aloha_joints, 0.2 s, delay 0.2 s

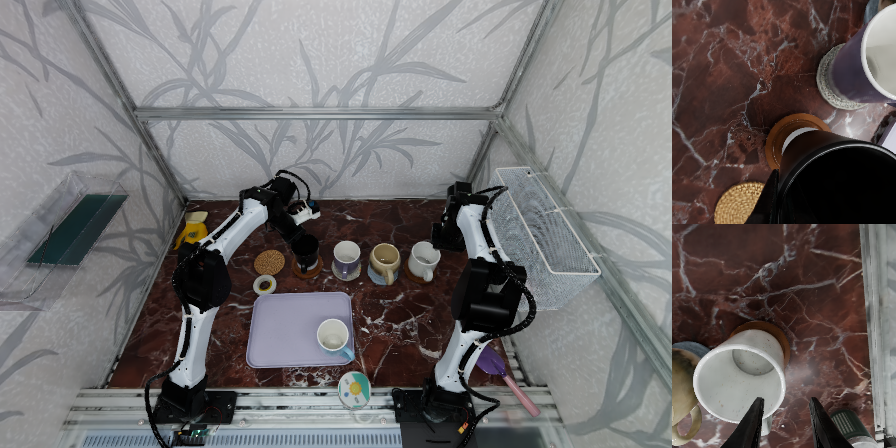R joints -10 110 100 -68 3 3, 399 -389 141, 17 -8 -98, -25 -97 4, 38. L joints -23 132 125 -65 16 31, 458 58 116, 15 -37 -92, -84 -54 9, 8. Camera -117 -56 883, 64 0 -77, 0 -100 0
[-0.394, 2.310, 2.184, -1.141, 0.287, 0.542, 0.09, -0.183, 1.924, 1.737, -1.195, 0.051, 0.052, 0.41]

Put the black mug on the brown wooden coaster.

[-0.383, 2.333, 2.172, -1.116, 0.293, 0.553, 0.00, -0.183, 1.924, 1.737, -1.195, 0.051, 0.052, 0.41]
